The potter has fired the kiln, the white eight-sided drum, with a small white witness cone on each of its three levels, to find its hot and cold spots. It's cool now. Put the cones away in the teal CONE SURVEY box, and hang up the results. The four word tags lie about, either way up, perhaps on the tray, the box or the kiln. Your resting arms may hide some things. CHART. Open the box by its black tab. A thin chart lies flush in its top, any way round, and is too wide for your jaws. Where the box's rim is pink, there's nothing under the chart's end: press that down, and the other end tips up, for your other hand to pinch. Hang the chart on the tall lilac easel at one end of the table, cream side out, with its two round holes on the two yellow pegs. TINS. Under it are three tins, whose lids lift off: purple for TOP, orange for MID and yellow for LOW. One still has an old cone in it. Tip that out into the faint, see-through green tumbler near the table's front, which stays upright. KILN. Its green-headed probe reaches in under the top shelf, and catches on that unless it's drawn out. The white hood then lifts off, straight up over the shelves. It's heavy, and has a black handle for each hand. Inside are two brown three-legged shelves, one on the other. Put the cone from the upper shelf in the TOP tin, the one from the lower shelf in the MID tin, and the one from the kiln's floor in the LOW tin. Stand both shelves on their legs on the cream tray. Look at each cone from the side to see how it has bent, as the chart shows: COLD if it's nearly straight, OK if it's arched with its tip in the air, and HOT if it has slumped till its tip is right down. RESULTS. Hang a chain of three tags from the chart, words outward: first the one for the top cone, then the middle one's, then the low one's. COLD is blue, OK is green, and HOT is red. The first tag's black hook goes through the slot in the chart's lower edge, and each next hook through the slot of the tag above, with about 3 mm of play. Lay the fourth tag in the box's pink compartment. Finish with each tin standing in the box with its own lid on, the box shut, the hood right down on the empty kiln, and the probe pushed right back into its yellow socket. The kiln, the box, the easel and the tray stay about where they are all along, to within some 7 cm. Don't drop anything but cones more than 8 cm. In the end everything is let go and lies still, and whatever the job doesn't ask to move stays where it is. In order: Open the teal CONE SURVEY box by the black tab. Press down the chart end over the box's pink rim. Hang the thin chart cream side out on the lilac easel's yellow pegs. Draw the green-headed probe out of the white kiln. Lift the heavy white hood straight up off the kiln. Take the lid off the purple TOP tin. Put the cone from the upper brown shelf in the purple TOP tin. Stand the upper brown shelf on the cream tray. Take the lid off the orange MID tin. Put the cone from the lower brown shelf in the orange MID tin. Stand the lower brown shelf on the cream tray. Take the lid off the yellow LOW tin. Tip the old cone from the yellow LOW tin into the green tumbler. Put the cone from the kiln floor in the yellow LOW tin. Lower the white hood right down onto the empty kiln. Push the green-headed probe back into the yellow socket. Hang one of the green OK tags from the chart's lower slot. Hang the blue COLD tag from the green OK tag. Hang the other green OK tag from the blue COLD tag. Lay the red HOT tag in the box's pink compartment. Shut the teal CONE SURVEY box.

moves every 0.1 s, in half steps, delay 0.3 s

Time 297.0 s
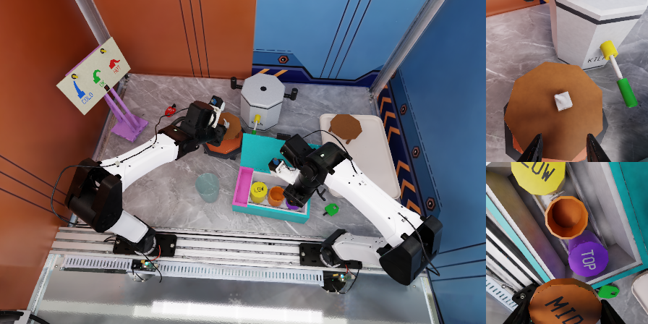C562 R545691323496600503563501578057 L485689384533570563591495458039

L503496514494484508500
L509492514498486506500
L511488513498488506500
L511486515500488506500
L509486515500490504500
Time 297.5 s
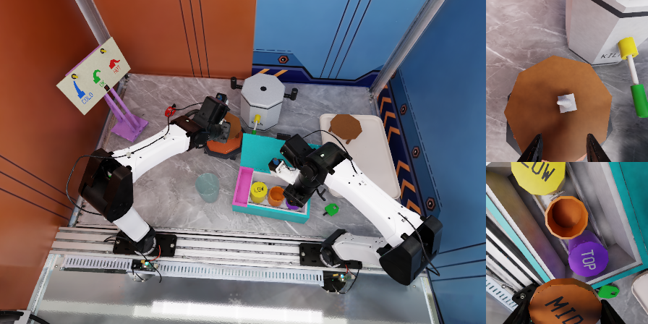C562 R545691323496600503563501578057 L486691386522577560595498468039

L505486510502492504500
L500486504502492502500
L500484504504494502500
L500482506504496502500
L500482506504496502500
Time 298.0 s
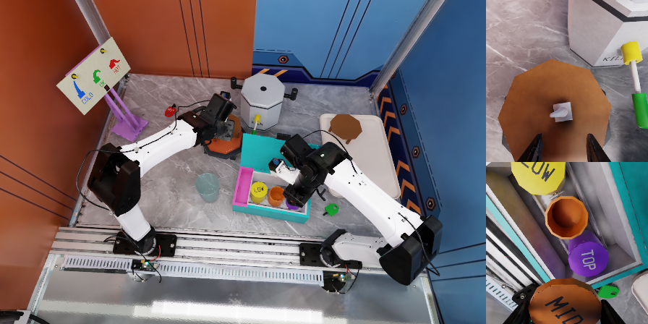C562 R545691323496600503563501578057 L488691387518578559596499472039

L502484506
L500492502
hold
hold
hold
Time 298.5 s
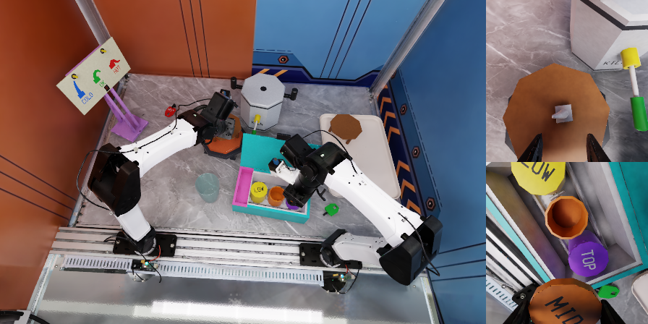C562 R545691323496600503563501578057 L488689388517577561596500473039

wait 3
L505508512500488500500
L507516520500478500500
L507516520500478500500
L505514516502484498500
L499508514504488498500
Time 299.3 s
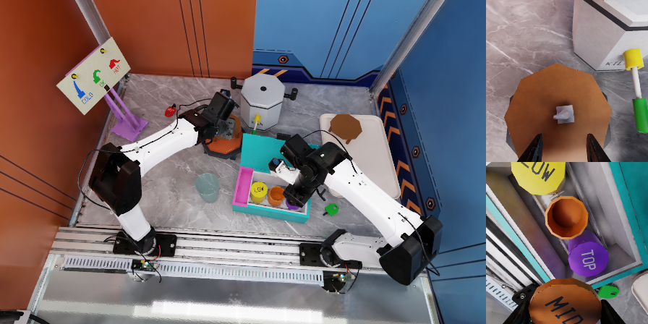C562 R545691323496600503563501578057 L489691390513578561598501479039

L501504518504492498500
L505504520504494498500
L505500518504498496500
L505498516506498496500
L505500516506500496500
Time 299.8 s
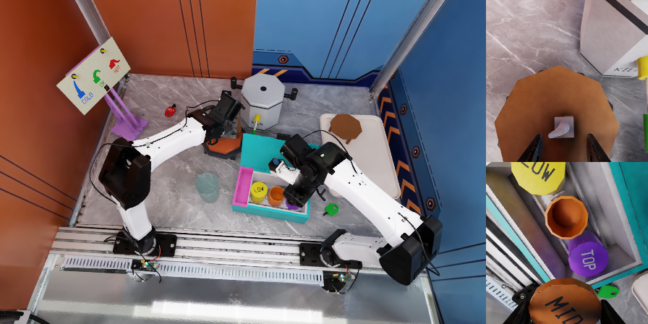C562 R545691323496600503563501578057 L489695391508579561599502484039

L505504516
L503506514
L501504510
L498502508
L498500508
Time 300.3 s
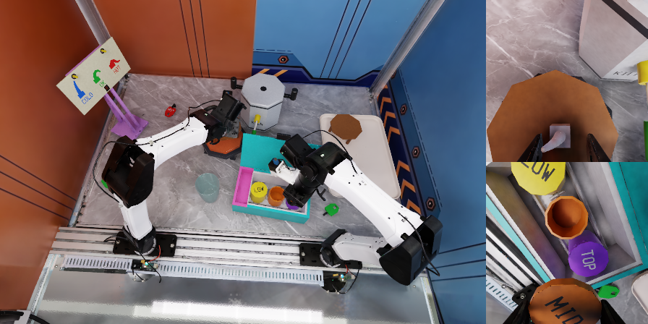C562 R545691323496600503563501578057 L490695393509578562599501485039

L496500508502500500495
L496500506502500500495
L496502506500500500494
L498502504500500500494
L500502502500500500494
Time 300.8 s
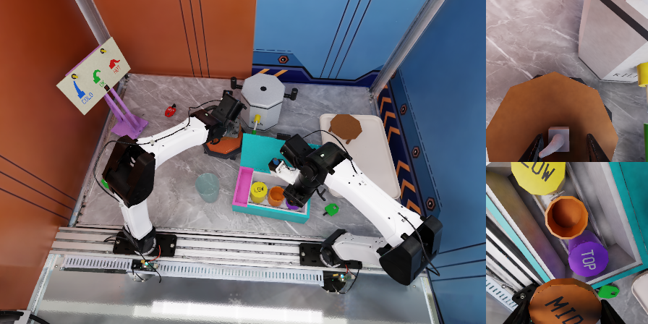C562 R545691323496600503563501578057 L490695393509578563599501485036

L502502500500500500494
L502500498500500500494
L502502498500500500494
L502502498500500500494
L500502498500500500494
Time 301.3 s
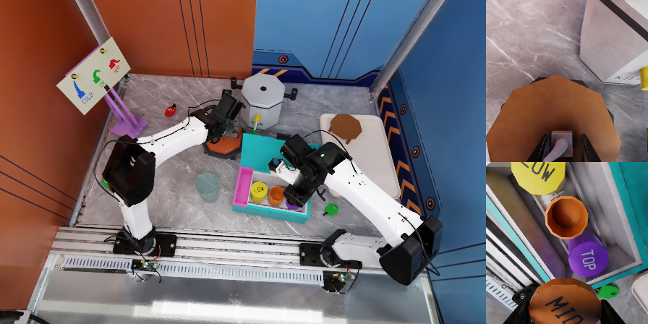C562 R545691323496600503563501578057 L490695394509577563599500485025

L500502498500500502494
L500502498500500502494
L500502498498500502494
L498502498498500502495
L498502500498500502495
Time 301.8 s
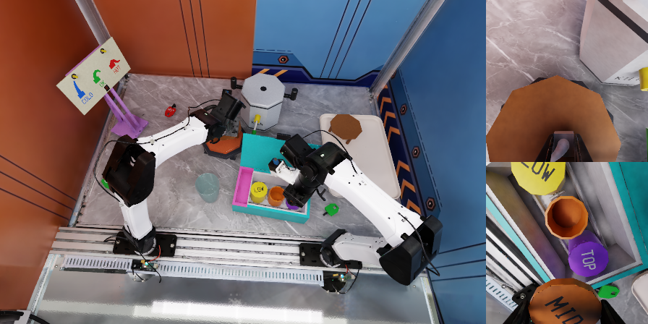C562 R545691323496600503563501578057 L490695394509577563599500485018

L498502498500500500507
hold
hold
hold
R528506506508510502500 L496480494496500502500
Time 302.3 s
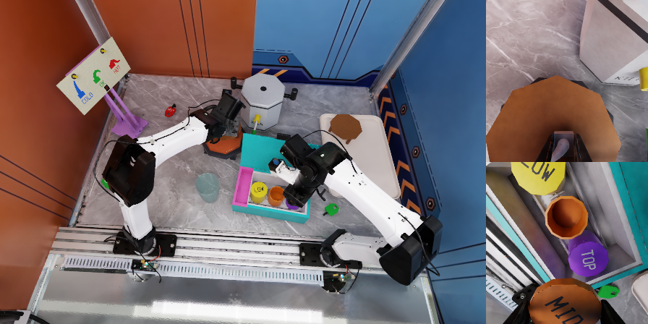C562 R545691323496600503563501578057 L490695394509577563599500485017

R559514511516520505500 L493460488494500504500
R555510511518518505500 L493458488494500504500
R551504511520516505500 L507438482500502498500
R547504515520514503500 L516426471504504492500
R555512513518516503500 L522416465507504488500
R557510511520516503500 L532396458511506483500
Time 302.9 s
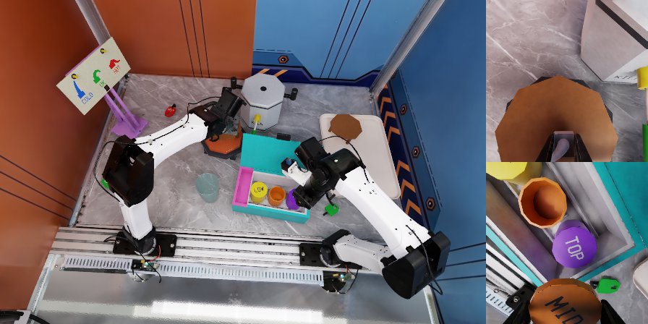C562 R554693323494599510573498569057 L490692393507579561599502485017

R555508513522516503500 L535384452515504479500
R553510515522516501500 L537384450515504477500
R555512511520518501500 L538396440511506479500
R557514509518520501500 L536408436509506481500
R556514507516522501500 L536416434507506484500
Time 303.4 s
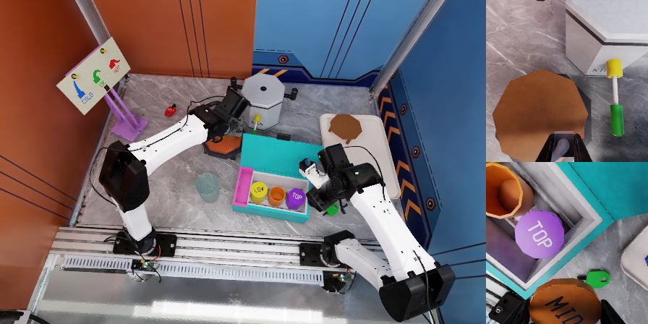C562 R565696323494598519583494556057 L496681385515577563598498479017

R533506508512512501500 L536428430505506484500
R511500511510502499500 L538434426505506484500
R497494512508494500500 L536442428503504486500
R495496512508494500500 L536462426499506488500
R495496510506494500500 L539482422493508490500
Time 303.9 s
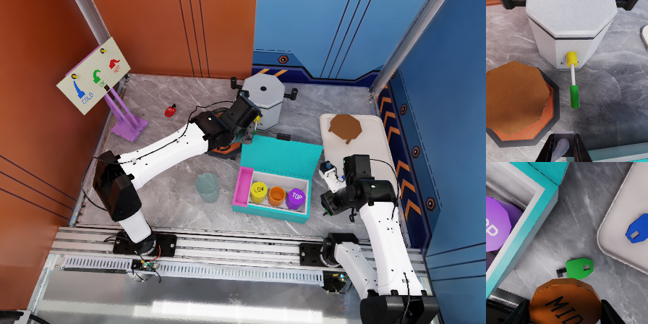C562 R576699323498596526591491541057 L506673372524574563596493472017

R495496510506496502500 L537498422490508493500
R496496508506496502500 L539518418486508497500
R498496506 L539538416482510501500
R498498504 L539558414476512505500
L539578414473512510500
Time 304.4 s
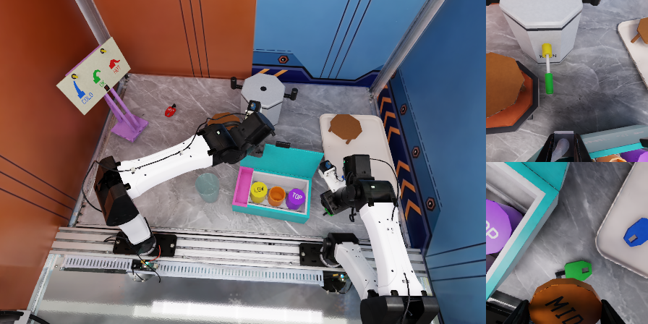C562 R575699324497596528590490543057 L515670360528572564594491468017

L537596414471512514500
L538614406465514518500
L531614408463518518500
L521614413459518520500
L509612415457520521500
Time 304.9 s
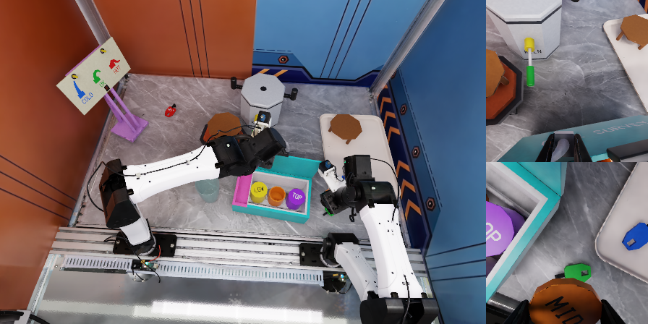C562 R575698324497596529589489544057 L521670354530569566594490468017

L518634399454524527500
L518634397454524527500
L514634399454524527500
L508634401452524527500
L504634404452524529500
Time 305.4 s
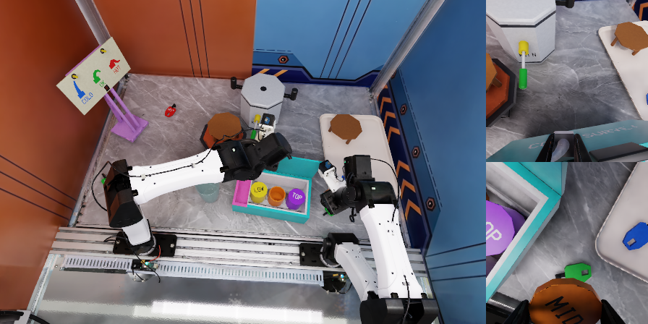C562 R575698324497596529589490544057 L524670353531566568594488468018

L504634404452524529500
L504634404452526529500
L504634404452526529500
L504634404452526531500
L504634404452526531500
L502634404452526531500
L502634404452526531500
L502634404452526531500
L504634404452526529500
R500500500 L500500500500500500500
hold
L500506496
L502508492
R500500496 L502510492
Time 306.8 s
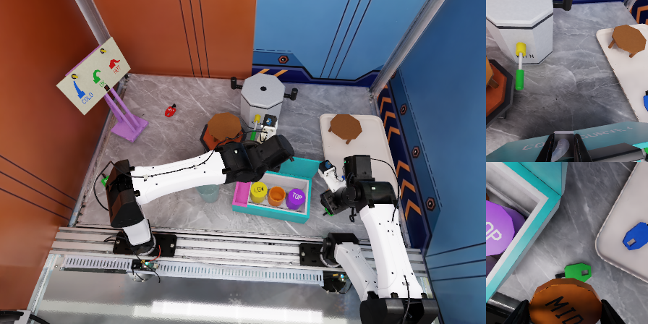C562 R575698324497595530589490544057 L525670353532565569594487469018

R500500496 L502510492
R500500496 L502510492
R500500496 L502510492
R500500496 L502510492
L502508492
L502508492
L502508492
L502508492
L500508494
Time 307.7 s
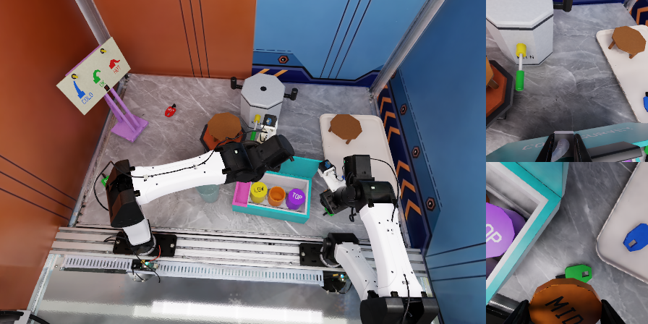C562 R575699324496595530589490544057 L525670354532565569594487469018

L500508494
L500506496
L500506496
L498494494
L494482494496502504500
L498464496
L500446500500500498500
R502498504 L500448502
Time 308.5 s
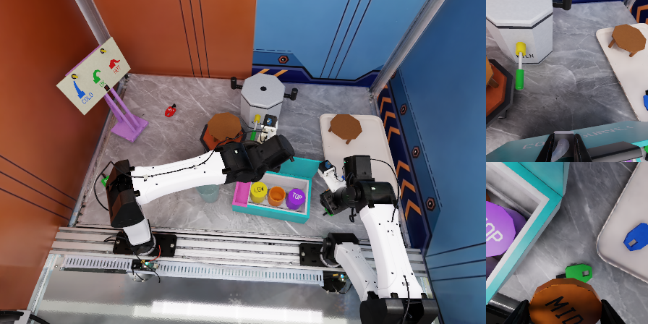C562 R575699323496596529589490544057 L525670353531567567594489468018

R502498504 L500448502505500490500
R500498504 L500454502505500490500
R500498504 L500456502505500490500
R500498504 L500456502505498490500
R502498504 L500456502505498488500
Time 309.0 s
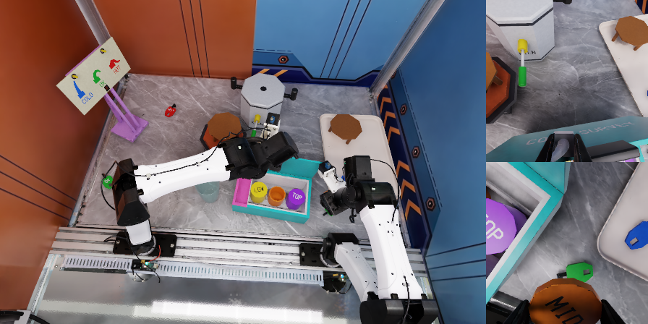C562 R575699323496596529589490544057 L525669353528570566594492468018

R502498504 L502460502505498490500
R500498504 L502468502505500490500
R500498504 L500470506505498490500
R500498504 L500472508507498490500
L503476510508496492500
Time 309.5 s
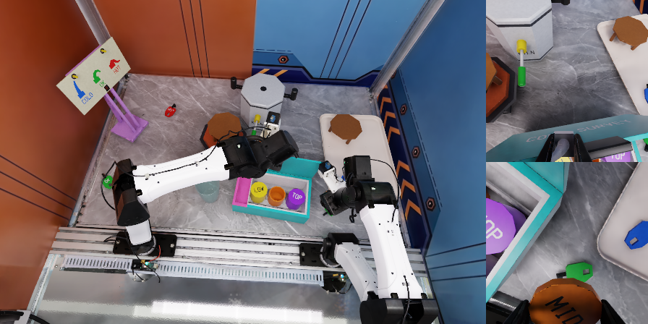C562 R575699323497596529589490544057 L525667352529570565594491467018

L503484512506496494500
L501494512506496498500
L499498512
L499498510
L496500508
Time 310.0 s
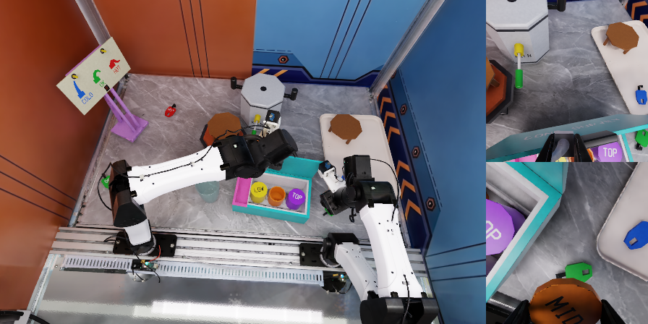C562 R575699324497596529589490544057 L525664351533568566593488466018

L496502504
L498504502
L498506500
L496506500
L496506500
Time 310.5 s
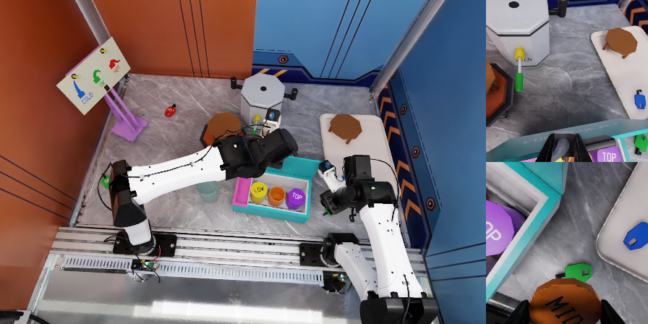C562 R575699324497596529589490544057 L526663352533566568594487467018

L498508500
L498508498
L498506498
L498506500
R514502503506502506500 L485508481497510514500
R530506506511506511500 L474510461496520528500
R554516499509518515500 L473516444494530538500
R561532488503524516500 L476516431495538542500
R539534484499516514500 L485508443494532530500
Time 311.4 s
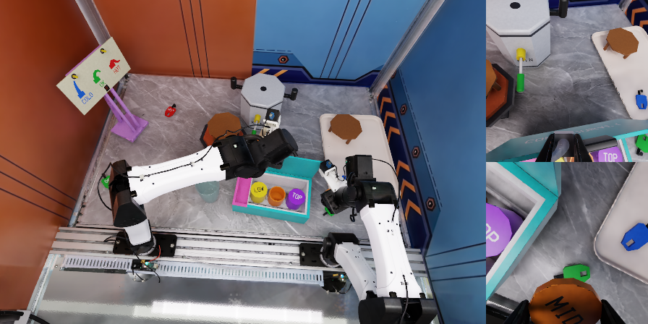C562 R578698325497594533591489540057 L524664351531568567594491466018

R509528487497502512500 L495514448492532529500
R487522491497494510500 L503522450492534531500
R483520491495494510500 L513536449490538533500
R485520487493498510500 L523554451488540537500
R487520487492500508500 L528572458486540541500
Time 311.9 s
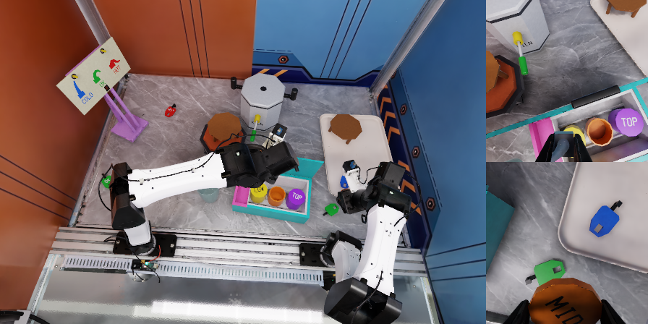C562 R589699325498592538596491527057 L522668342526575560586510450018

R487520485492500508500 L528580462487540543500
R487518487492500506500 L526578462487542543500
R491512490494500506500 L524574465486542541500
R494506492 L524572467486544539500
R496504494 L520576467486544539500
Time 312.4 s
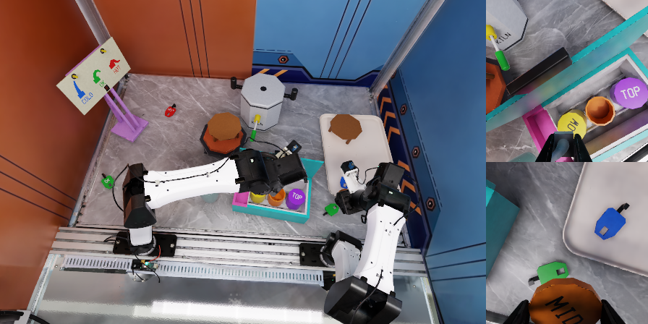C562 R587701325495593537596494528057 L526679336521583552569525432018

R498502494 L516574469486540537500
R500502496 L514568473488534533500
L513558477488530529500
L507540480489522521500
L505534484489518517500
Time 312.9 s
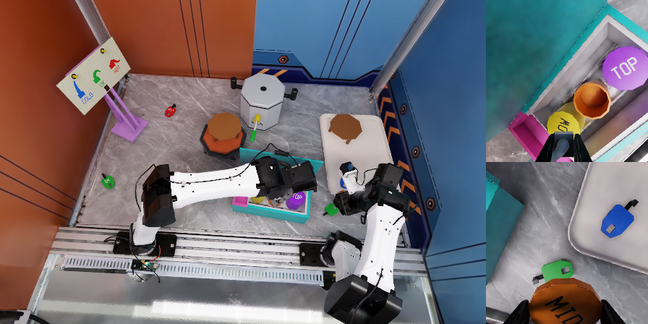C562 R587702324493593536596496528057 L530691332513589544546534418018

L501530484491514515500
L503532486491512515500
L501536488491512517500
L501536488491512517500
L501536488491512515500
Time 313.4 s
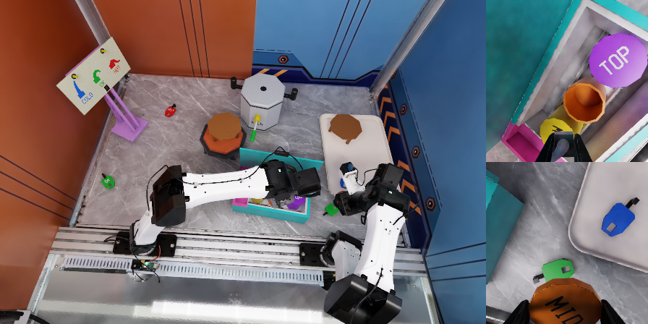C562 R587702324493593535596496528057 L532696331510591541536535413018

L499532488491510515500
L499526488491508513500
L499522488491506511500
L497518488490504509500
L495516488490504507500
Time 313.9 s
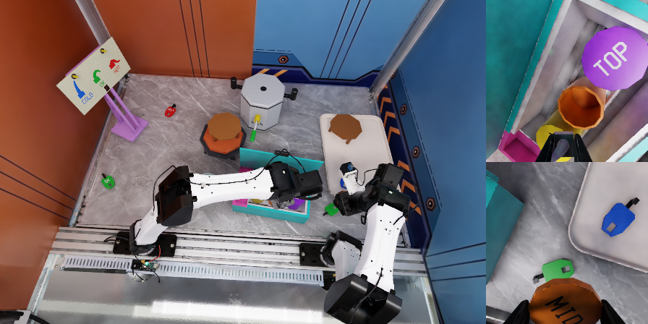C562 R587702324493593535596496528057 L532700331507591540529536412018

L495516488492502506500
L495516488492502506500
L495516488492502506500
L496512492494502506500
L498506496
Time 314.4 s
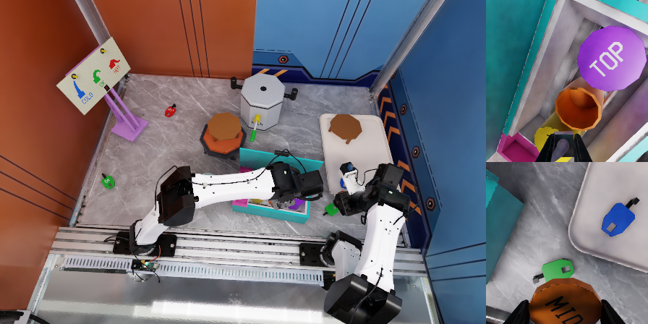C562 R587702324493593535596496528057 L532701330506592538527535410018

hold
hold
hold
hold
L511512509502500496500
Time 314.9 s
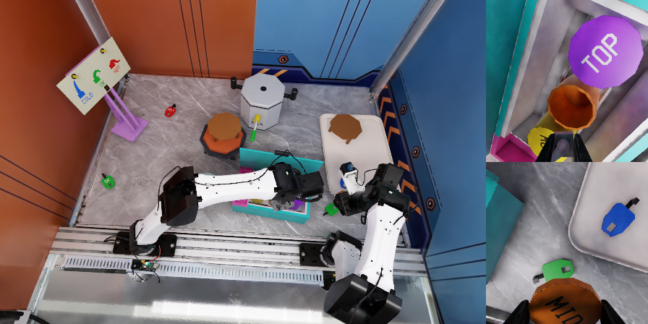C562 R587702324493593535596496528057 L532702330504593536526534409018

L517524515504500494500
L521532519504500494500
L517532517
L507536516
L501534514
L499532512
L499530512
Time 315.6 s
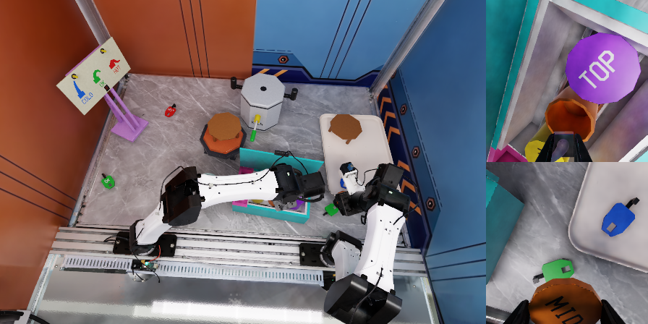C562 R587702324493593535596496528057 L535705331507593536526534409018

L497530510
L494532508500498502500
L490534507
L490528507
L492524508
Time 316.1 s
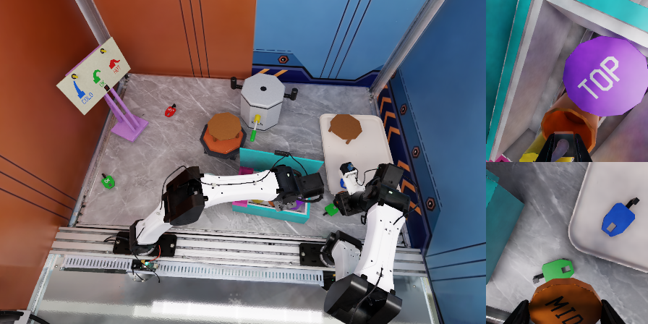C562 R587702324493593535596496528057 L535708331507593536526534409018

L494516508
L496514508
L494514506
L494514506
L494512506
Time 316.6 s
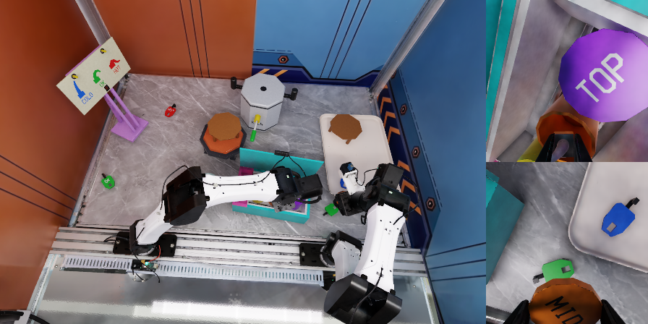C562 R587702324493593535596496528057 L535710331507593536526534409018

L498506504502498502514
L500502502502498500509
hold
hold
hold
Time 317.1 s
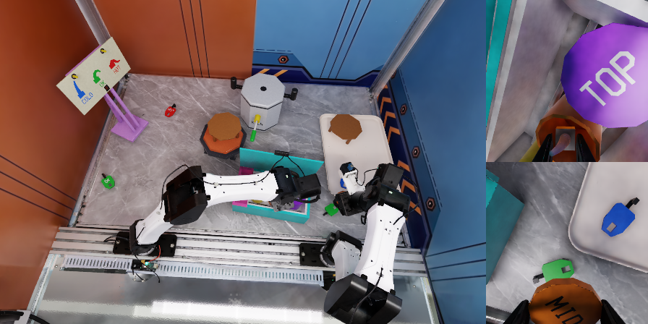C562 R587702324493593535596496528057 L534712332506593536526534410028

hold
hold
hold
hold
hold
hold
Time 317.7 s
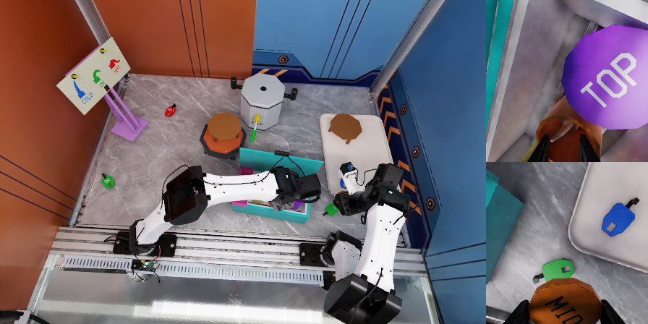C562 R587702324493593535596496528057 L534712332506593537526534410027

L498472500
L498442500
L492410508507498490500
L491388519517496475500
L469378526524492465500
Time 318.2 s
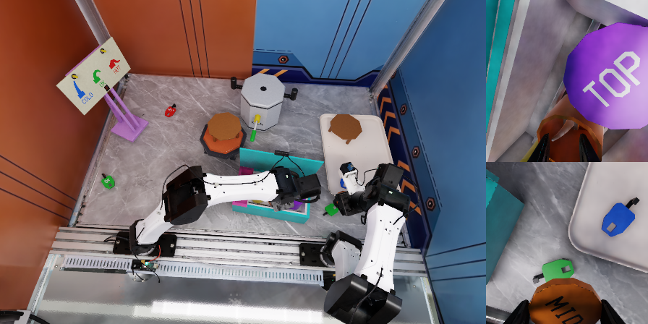C562 R587702324493593535596496528057 L534710332505593537527535410027

L462362534527490454500
L461358546529488448495
L461366558529488448495
L458392561525488456495
L457410559524492465495
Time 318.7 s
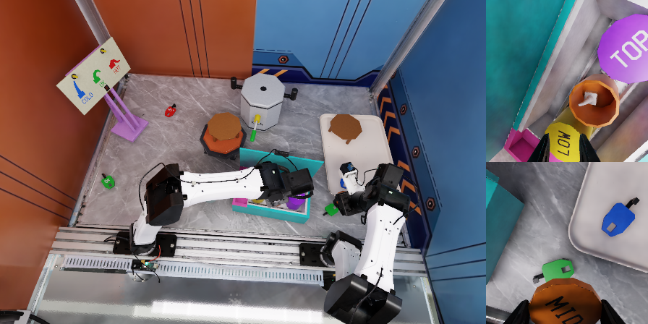C562 R587702324493593535596496528057 L527695335516587547534540415025

L481432551517498475495
L501444548513502481495
L517454547509504483495
L523458547507506486495
L527460548505506488495
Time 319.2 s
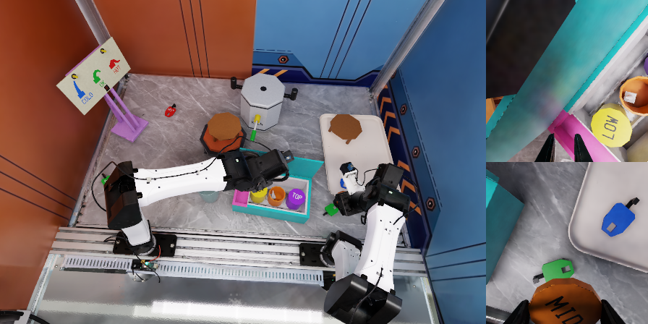C562 R587702324493593535596496528057 L518684345524579557547542422017

L533462548505506488495
L531464542505506486495
L528466536505506486495
L528466532505506486495
L530466532505504486500
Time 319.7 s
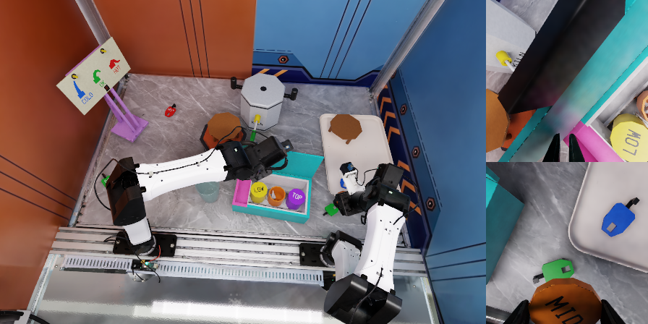C562 R587702324493593535596496528057 L518684353524578557547542423004

L528466530505504486500
L528466530505504484500
L526466531505504484500
L526468533507502486508
L526466529507502486500
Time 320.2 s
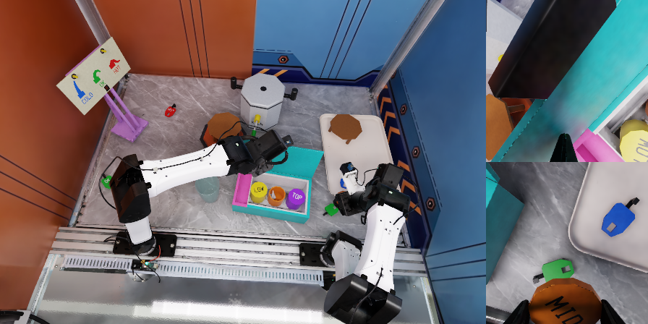C562 R587702324493593535596496528057 L518684356524579557547542422000

L526466525507504486500
L523464519507504486500
L523464517507504486500
L523462517507504486500
L523462517507504486500
